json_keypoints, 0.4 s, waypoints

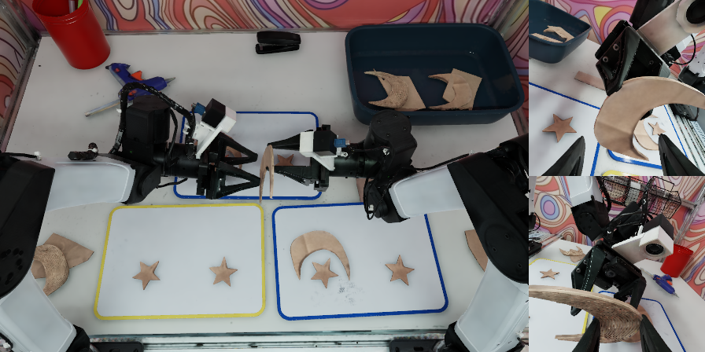R 310 -17 146, 8 100 -3, 96 -7 28, 36. L 303 24 117, -3 -98 -20, -90 -6 43, 67. Camera -11 -3 718, 45 0 -89, -1 -100 -1
{"right": {"points": [300.5, -137.1, 149.6, 283.1, -15.6, 138.3, 336.8, -19.4, 154.1]}, "left": {"points": [306.5, 141.7, 141.4, 263.7, 21.6, 135.8, 342.1, 26.8, 98.7]}}

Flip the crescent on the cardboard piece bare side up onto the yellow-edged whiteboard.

{"right": {"points": [299.7, -137.1, 150.1, 287.3, -15.9, 140.5, 332.1, -19.3, 153.9]}, "left": {"points": [312.2, 127.2, 136.2, 270.2, 6.8, 129.8, 349.6, 12.7, 93.6]}}
